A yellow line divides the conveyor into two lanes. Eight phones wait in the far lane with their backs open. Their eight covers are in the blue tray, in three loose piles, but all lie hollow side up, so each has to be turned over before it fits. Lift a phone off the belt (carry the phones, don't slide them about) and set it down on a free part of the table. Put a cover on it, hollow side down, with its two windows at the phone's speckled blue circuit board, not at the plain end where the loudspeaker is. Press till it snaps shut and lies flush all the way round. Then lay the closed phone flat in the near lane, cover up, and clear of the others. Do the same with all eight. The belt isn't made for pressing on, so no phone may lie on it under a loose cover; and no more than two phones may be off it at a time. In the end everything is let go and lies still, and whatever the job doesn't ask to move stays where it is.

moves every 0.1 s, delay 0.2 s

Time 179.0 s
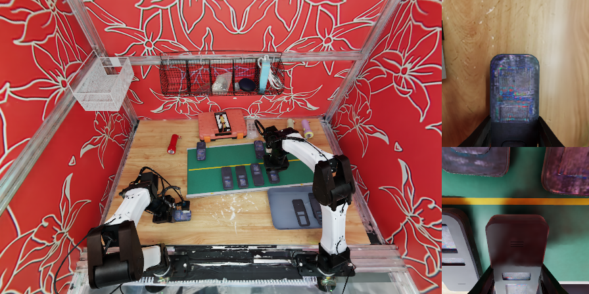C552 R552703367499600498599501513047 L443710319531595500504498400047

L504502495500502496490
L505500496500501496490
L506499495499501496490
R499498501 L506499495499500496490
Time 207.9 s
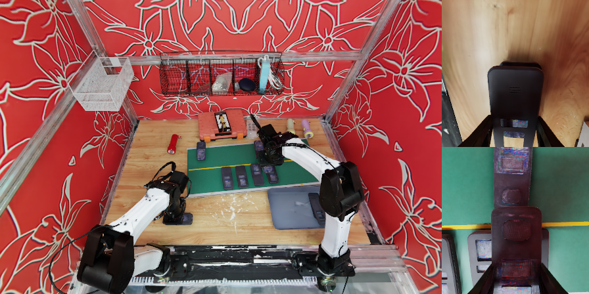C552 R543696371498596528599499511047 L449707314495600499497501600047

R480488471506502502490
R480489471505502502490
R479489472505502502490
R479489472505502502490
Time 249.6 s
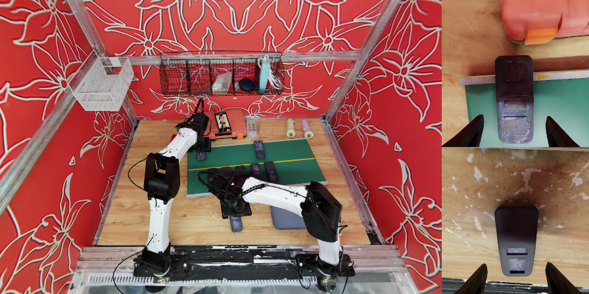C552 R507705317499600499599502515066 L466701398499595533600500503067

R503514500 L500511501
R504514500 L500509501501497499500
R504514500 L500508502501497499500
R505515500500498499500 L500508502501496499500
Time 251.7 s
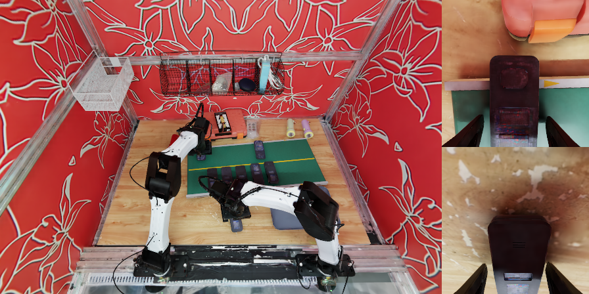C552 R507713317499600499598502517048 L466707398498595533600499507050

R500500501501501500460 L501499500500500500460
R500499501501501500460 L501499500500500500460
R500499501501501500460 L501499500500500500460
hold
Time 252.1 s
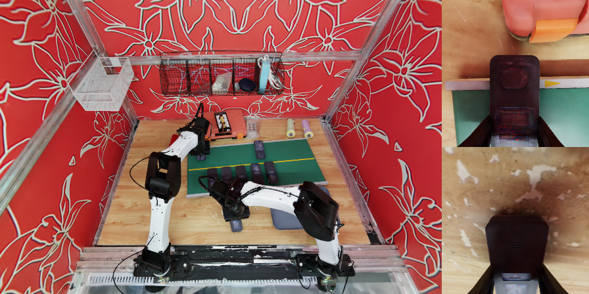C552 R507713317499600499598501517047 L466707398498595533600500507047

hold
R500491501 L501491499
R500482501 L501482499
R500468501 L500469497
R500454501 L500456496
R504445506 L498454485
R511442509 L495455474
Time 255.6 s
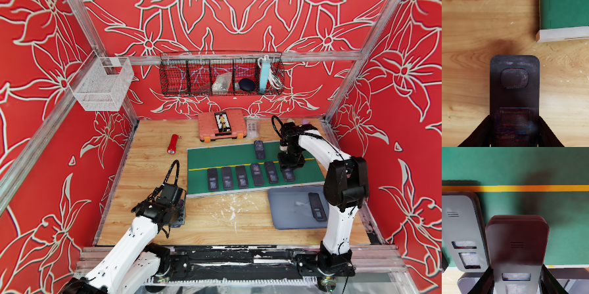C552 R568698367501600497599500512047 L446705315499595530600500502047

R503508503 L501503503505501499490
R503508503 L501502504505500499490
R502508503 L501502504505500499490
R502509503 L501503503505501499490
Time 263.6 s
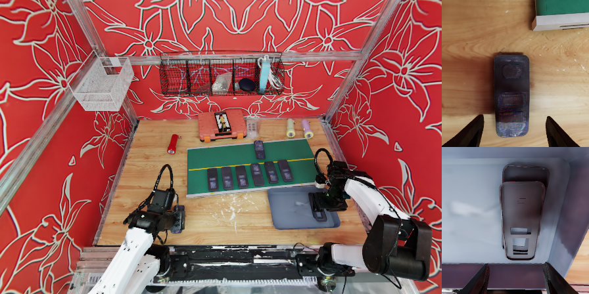C552 R597703321498600495600502505061 L446705312509594532600491500067

R504501500504500499500
R504499501504500499500
R503497502504499499500
R503495503504499499500
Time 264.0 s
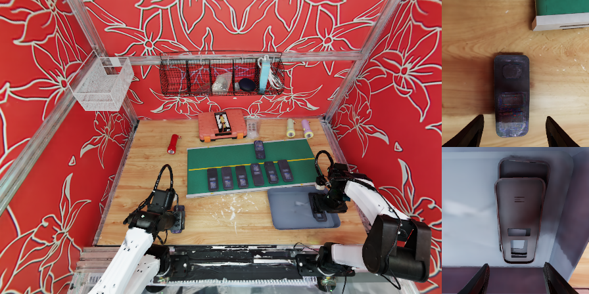C552 R597706320498600495600503505061 L446705312509594532600491500067

R502495502504500499500
R502495502503500499500
R502495502503500499500
R502495502
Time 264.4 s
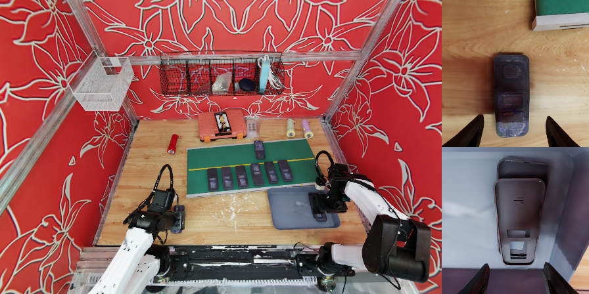C552 R597706320498600497600502505061 L446705312509594532600491500067

R502497501
R501498501
hold
hold
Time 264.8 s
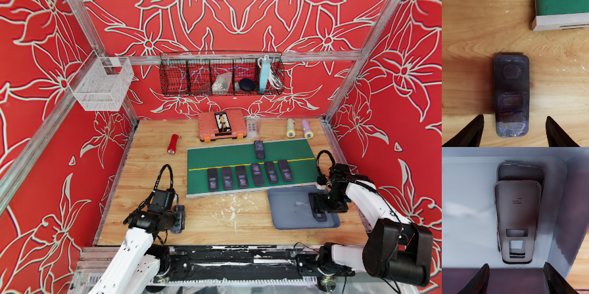C552 R598705321498600499600502505061 L446705312509594532600491500067

hold
R501504500
R501508500
R501511500501499500500
R500514499
R500513500
R500512501
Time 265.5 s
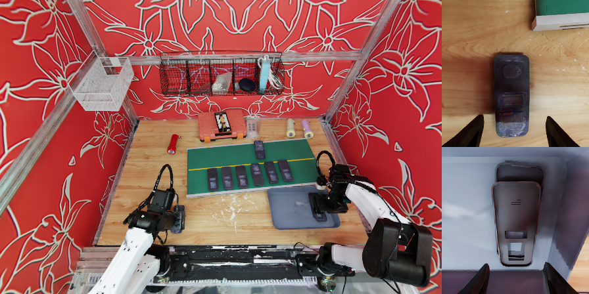C552 R598707320499600499600501506061 L446705312509594532600491500067

R501512501
R500513500
R500514499
R500513500
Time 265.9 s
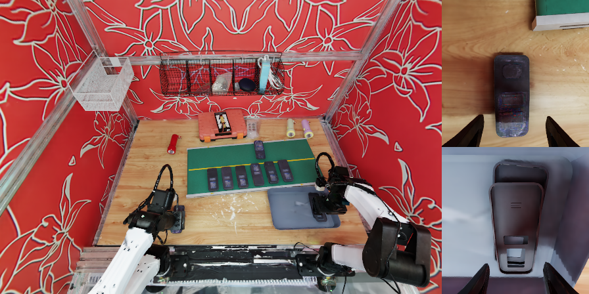C552 R598709321499600501600501506061 L446705312509594532600491500067

R500511500
R500508500
R500506499
R500506498
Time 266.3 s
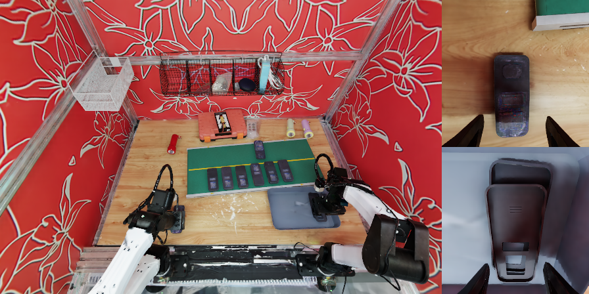C552 R598711321499600501600501506061 L446705312509594532600491500067

R500506497
R499506497
R499504497
R499502498
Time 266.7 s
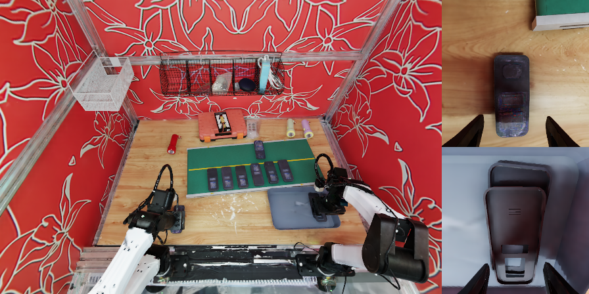C552 R598712321499600501600501506061 L446705312509594532600491500067

hold
hold
R500501500500500501460
R500500500500500500460
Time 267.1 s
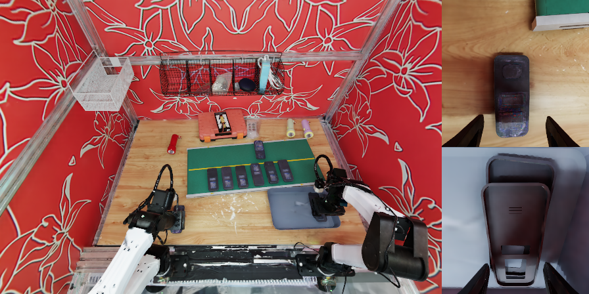C552 R598712321499600500600501506061 L446705312509594532600490500067

R500500500500500500460
R500500499500500500460
R499500499500500500460
hold
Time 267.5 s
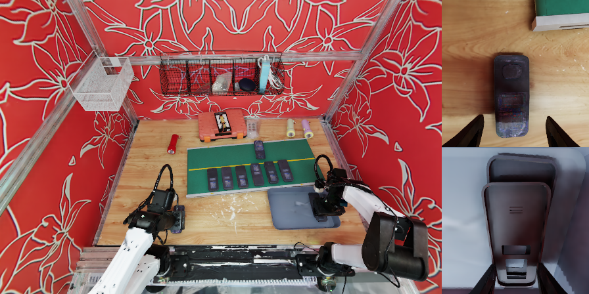C552 R598712321499600500600501506046 L446705312509594532600490500067

hold
R500492500
R500483500
R499470499500500503490
R499458501501500505490
R494453504502500507490
R484454503501499509490
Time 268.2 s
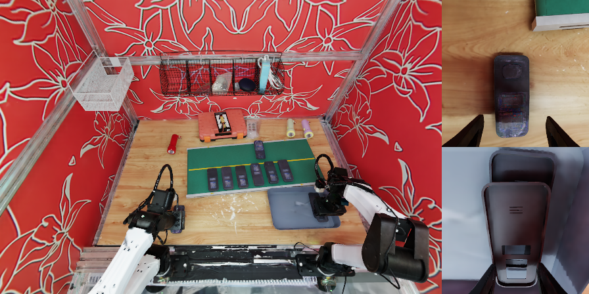C552 R599707321498600499600502506046 L446705312509594532600490500067

R475465501499499515490
R470473500498500519490
R464480502499500524490
R459483505499500527490
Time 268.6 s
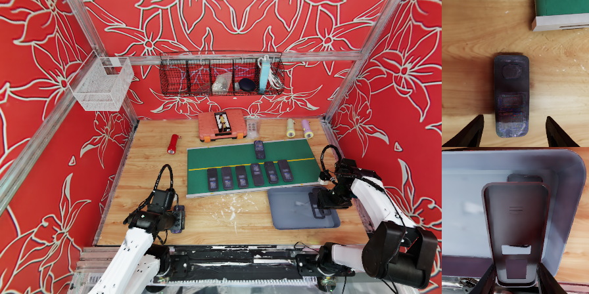C552 R596697322491600500599509506046 L446705312509594532600490500067

R454484509499500529490 L508497504499501495509
R450483512500500530490 L516494508498502489509
R447481513501500530490 L528489514497503482506
R446480514501501530490 L536487517496505476500
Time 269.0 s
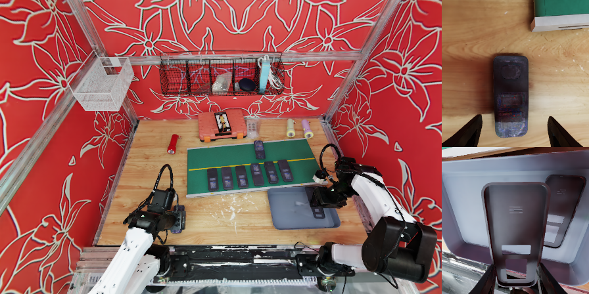C552 R585694323466594497594534505046 L447704313512594532599488499075

R446479515501502530490 L542485518495506473500
R447479517501502530490 L544483519496506471500
R447478518502502530490 L546482519496507470500
R447478518502502531490 L547481519496506469500
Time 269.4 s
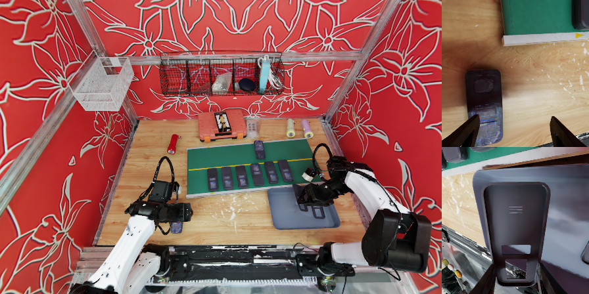C552 R572692325446584496584554504046 L455701318530591527595470498076

R447478517502502531490 L547479519496506468500
R447480516501502531490 L547478519496505468500
R448480515500502531490 L546477519495505468500
R448479517500502532490 L546476518495506468500
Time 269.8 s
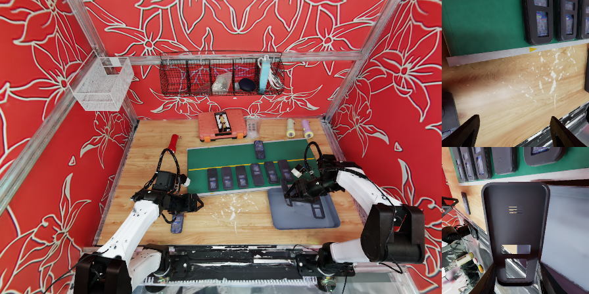C552 R558689329427568496568573504046 L467698324554581521584445495076

R449477517500502532490 L546475519495506467500
R450476518501502533490 L547475517495507467500
R452475518501502533490 L547474517495507467500
R454473519502501533490 L546472518496507467500
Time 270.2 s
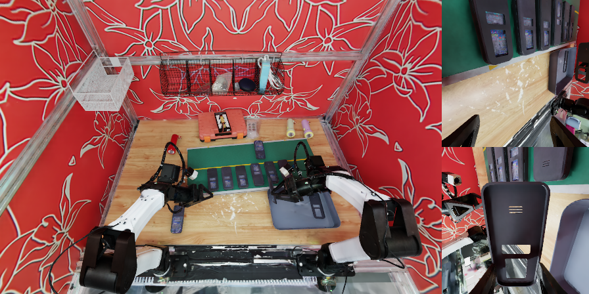C552 R542687331411545497545589499046 L480693332577562514563422496076

R459470520504500534490 L545471519496507467500
R464468520506499535490 L544470519496507467500
R466468517507499529490 L540472516496507467500
R466467512508497524490 L535474511496507468500
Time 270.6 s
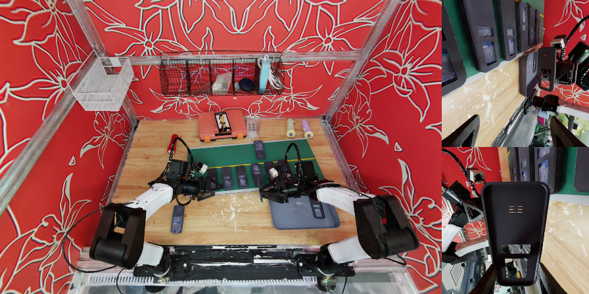C552 R532688334403524500524597493046 L493688339592538509538408499076

R467467506508496519490 L528478505497507474500
R469466503509496516490 L525477503499507478500
R476469503510497512490 L523478500501506484500
R484473505510500509490 L519482497502505489500
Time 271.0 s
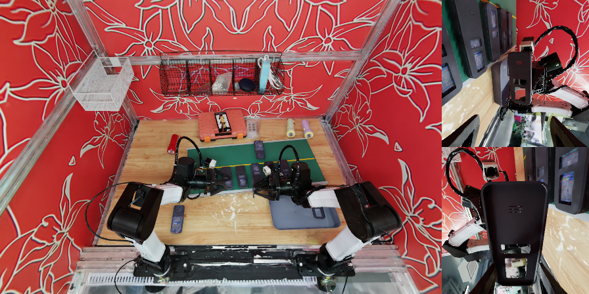C552 R523686336401510498510599492046 L503685344599514505514401503076

R487480506508501507490 L516486496502504492500
R487486505506501505490 L514491497501503494500
R488488504506501505490 L513496498500502495500
R488488505506501505490 L512499499500501496500
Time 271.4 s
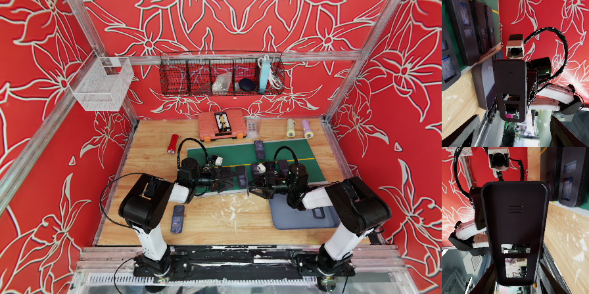C552 R520682337400505498505600495046 L508681344600506502505400502076

R488488505507501505490 L511500500500500497500
R488488505507500505490 L510500500500500497500
R491487505507500504490 L510500500
R493486506507501504490 L510501500499500497500
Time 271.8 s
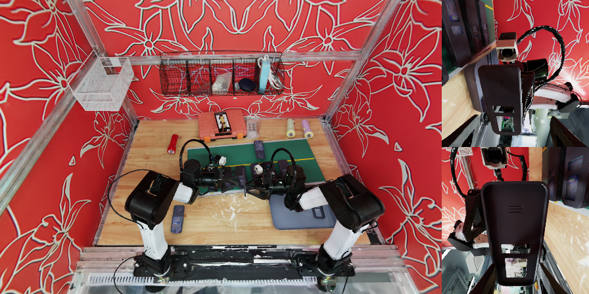C552 R517683336400503498503600494046 L512680344600502500502400502076

R495486506507501503490 L508502500
R495487505507501503490 L505503500
R495487505507500503490 L503503500
R495487504507500503490 L502502500
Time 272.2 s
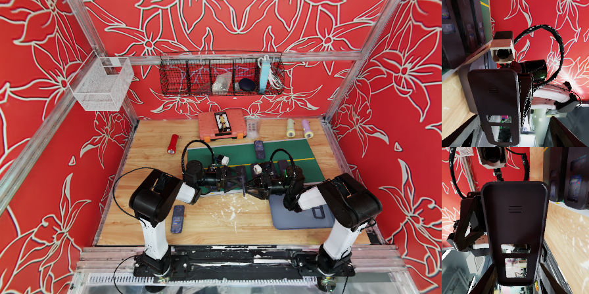C552 R516683337400503498503600493046 L514679344600500499500400502076

R496488504507500503490 L502503499
R498492502505500502490 L502504499
R499496501 L502504499
L501503499
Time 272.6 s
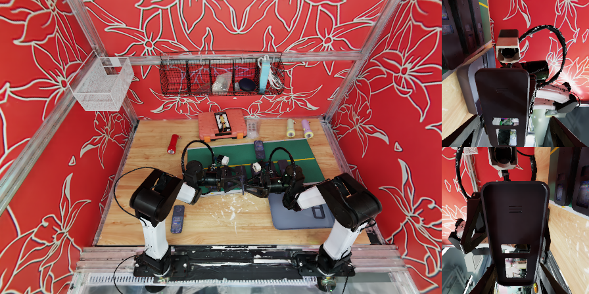C552 R515680338400500498501600499046 L514679344600499499499400502076

hold
hold
hold
hold
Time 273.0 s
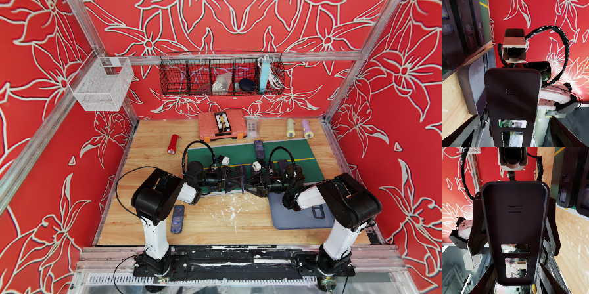C552 R515679338400500498500600500046 L515680344600499499499400502076

hold
hold
hold
L499502499
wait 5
L500500500500500500460
L500500500500500500460
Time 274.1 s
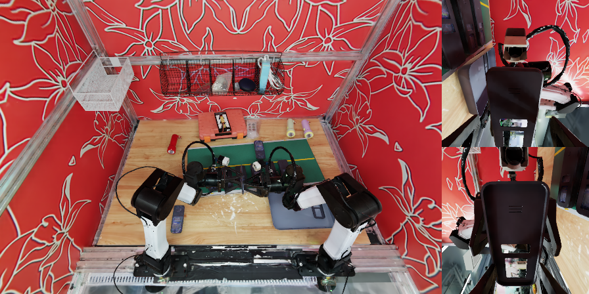C552 R515679338400500498500600500046 L514680343600499500499400502076

L500500500500500500460
L500500501501500500460
L500500501501500500460
L500500501501500500460
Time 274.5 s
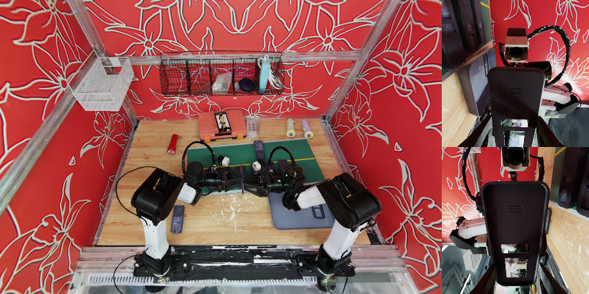C552 R515679338400500498500600501046 L514680343600499500499400503047

R500501500499500500525
R500501500499500500525
R500501500499500500522
hold
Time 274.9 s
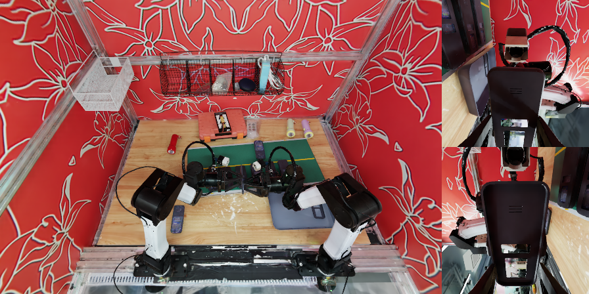C552 R515679338400500498500600501069 L514680343600499500499400503047

hold
hold
R508500502 L492499500
R517500504 L483500499
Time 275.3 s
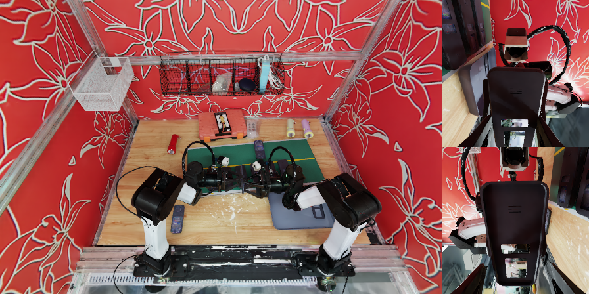C552 R515680338400500498500600500069 L514680343600499500499400502047

R520502511500500498500 L476502495500500502490
R521504517501500496500 L472503491500501505490
R516505519502500488500 L474501486501502512490
R513505518504500482500 L476499484502503518490
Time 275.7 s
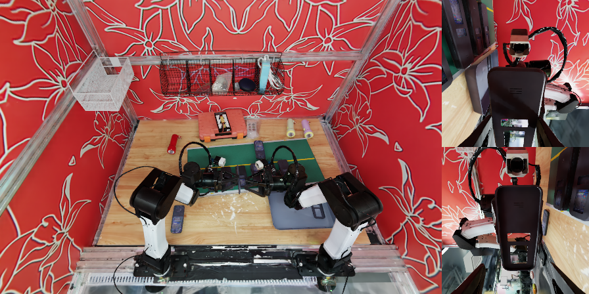C552 R519680342400502501502600499069 L509683344600502502502400504047

R514506520505501476500 L472505480500503524490
R517513523504502473500 L467517477497504528490
R521524528501504469500 L460526473493503532490
R524528529500504467500 L454527469493502535490
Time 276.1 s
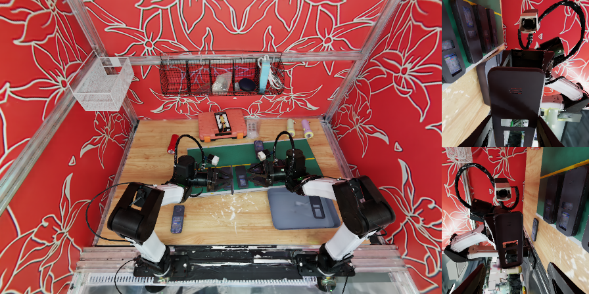C552 R520678350401515503515599507069 L503680343599514503514401497047

R525531528499504467500 L449523464494502537490
R526534526498504467500 L447520461495502538490
R526532526498505468500 L447519458495503538490
R526526528500505468500 L450519458494503537490
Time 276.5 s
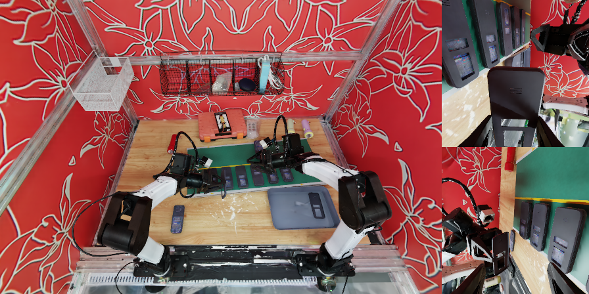C552 R524681364409541510542590512069 L493685340592539504539408500047

R527523531501505469500 L454519461493503534490
R527521532501505469500 L455516466494502533490
R525521529501505469500 L455512470495501531490
R525520526501505469500 L455510472496500531490
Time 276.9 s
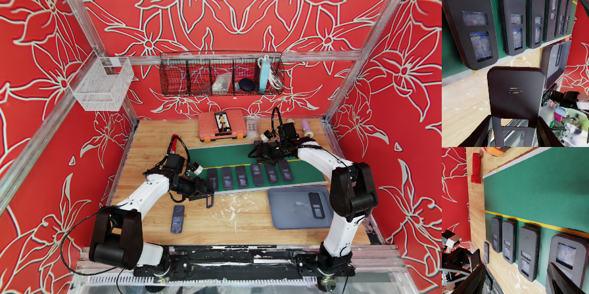C552 R530686378428567518569571512069 L478692331571571502571429501047

R523519521501505469500 L454508473497500531490
R520517518501504470500 L454508474497499531490
R518516515500503474500 L454508474497499531490
R519516515499503478500 L454509473497499531490
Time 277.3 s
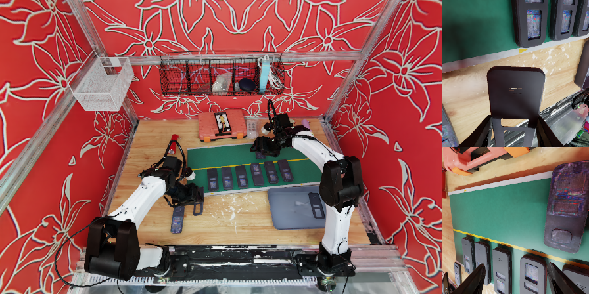C552 R535690388451583525587548511069 L466695326547588502588453500047

R519516513499503480500 L457510473496499530490
R518515511499503482500 L460511472495499530490
R514513507499503483500 L467509474495498527490
R511511505499502484500 L472507477496497524490
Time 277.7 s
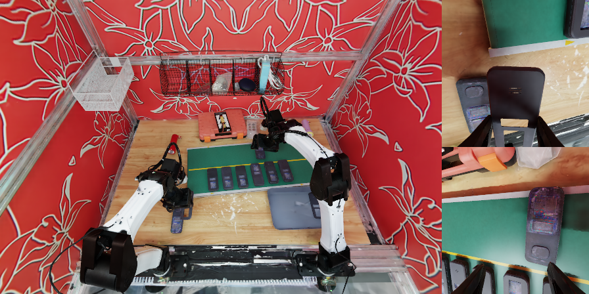C552 R538694395468590529595530509069 L455698322521598503598479500047

R510510504499502485500 L475507480496496517490
R510510503499502485500 L477508481497496511490
R511510502499502486500 L480510482496496507490
R511509502499502486500 L485509485497497504490
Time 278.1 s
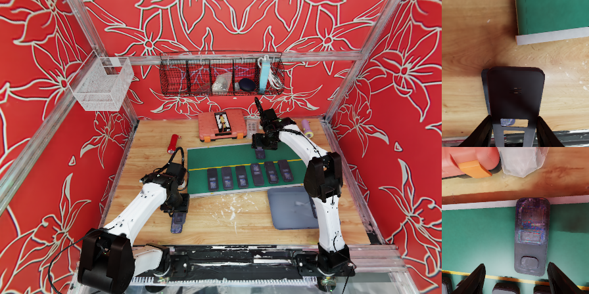C552 R539696398481593531598517508069 L450700319504600501600496499047

R511509502500502487500 L490508489498498503490
R510508503500503487500 L493508491
R509507500499502490500 L495508492
R507505499498502493500 L495508492
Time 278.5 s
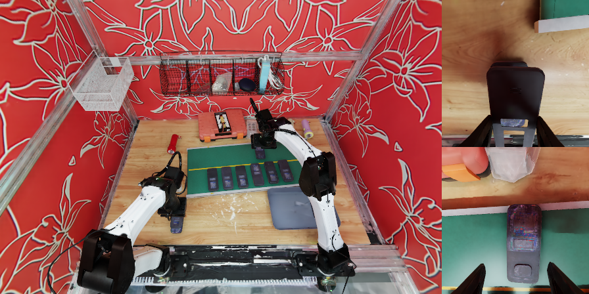C552 R541698400492594533600506506069 L447704317502600500600498501047

R507504496498501496500 L495508492
R507503496498501497500 L495509492
R506503496498501498500 L495506492498498501490
R505503496498501498500 L495504491497498501490
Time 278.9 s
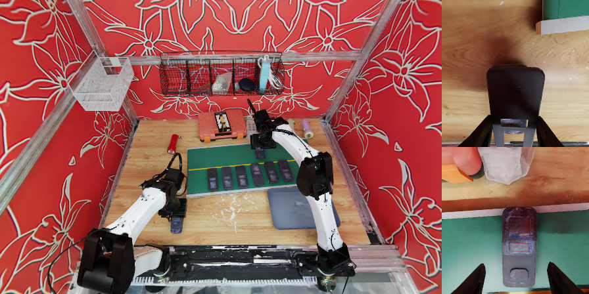C552 R541698401496594534600502506069 L447706317502600501600498500047

R505503496498501498500 L495502491497498501490
R504503497 L496502490497498501490
R503503498 L496502490496498502490
R502502498 L496502489496498502490
